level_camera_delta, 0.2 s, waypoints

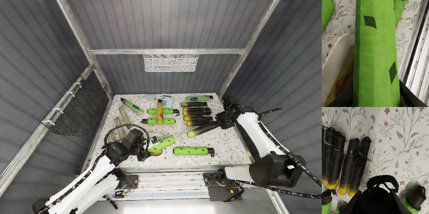R 396 625 363, 13 95 28, 33 23 -92, 40. L -74 652 198, 54 81 23, 39 1 -92, 54. Camera 795, -1 77 63, 100 1 0

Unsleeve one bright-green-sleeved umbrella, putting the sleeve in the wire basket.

R506500509499497501460 L492497490500505498460
